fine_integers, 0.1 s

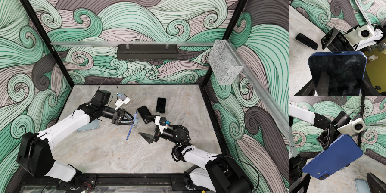R 215 -57 251, 30 94 17, 95 -31 0, 93. L 234 6 264, -22 -95 -24, -69 -2 72, 71. Camera -133 -63 885, 65 0 -76, 0 -100 0
21452,-5712,25062,-12849,-9338,-15297,9300,23395,570,26394,16179,-8445,3592,7081

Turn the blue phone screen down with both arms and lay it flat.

22277,-5893,24923,-13243,-9041,-15605,9300,24033,893,26586,17422,-4243,-400,5798
